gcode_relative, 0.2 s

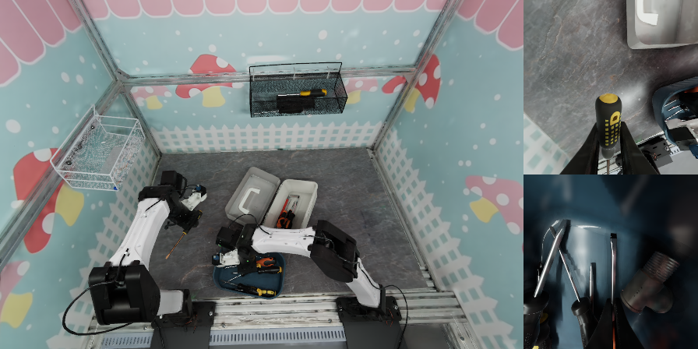R 152 106 17, -1 12 -99, 100 8 0, 4. L 268 290 145, 17 -11 -98, -52 -85 0, 26. Camera -109 42 890, 62 -1 -79, -3 -100 -1

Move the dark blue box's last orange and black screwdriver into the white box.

T1 G91 G1 X-2.3 Y0.1 Z8.5 A0.0 B0.0 C0.0 S0.0
T2 G91 G1 X0.0 Y0.0 Z0.0 A0.0 B0.0 C0.0 S0.0
